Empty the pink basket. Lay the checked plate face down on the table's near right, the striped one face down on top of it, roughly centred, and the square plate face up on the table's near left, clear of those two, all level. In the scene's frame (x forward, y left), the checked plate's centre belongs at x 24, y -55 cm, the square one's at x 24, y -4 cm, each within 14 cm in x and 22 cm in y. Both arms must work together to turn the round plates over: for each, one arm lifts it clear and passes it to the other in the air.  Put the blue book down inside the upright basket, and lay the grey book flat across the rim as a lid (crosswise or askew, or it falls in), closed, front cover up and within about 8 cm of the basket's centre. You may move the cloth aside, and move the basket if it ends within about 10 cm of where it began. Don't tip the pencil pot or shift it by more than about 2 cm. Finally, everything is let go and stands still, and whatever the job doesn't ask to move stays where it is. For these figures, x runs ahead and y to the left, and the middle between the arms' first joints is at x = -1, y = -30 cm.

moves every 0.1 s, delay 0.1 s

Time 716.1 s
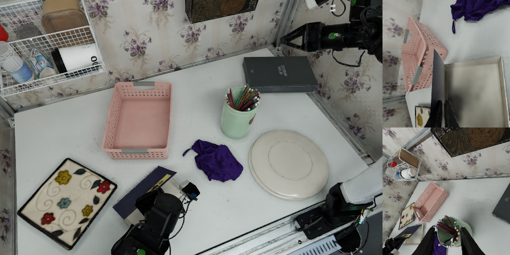C556 R566613399421544542561554558033 L481674315490554584547577456001

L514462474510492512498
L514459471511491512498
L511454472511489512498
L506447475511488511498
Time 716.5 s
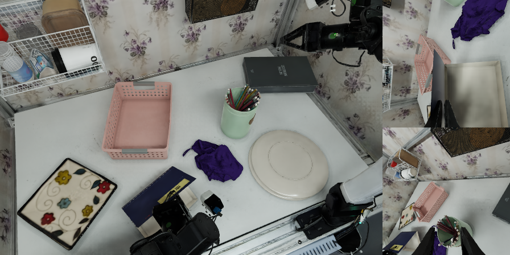C556 R566613399421544542561554558033 L494662306491548587540582459001

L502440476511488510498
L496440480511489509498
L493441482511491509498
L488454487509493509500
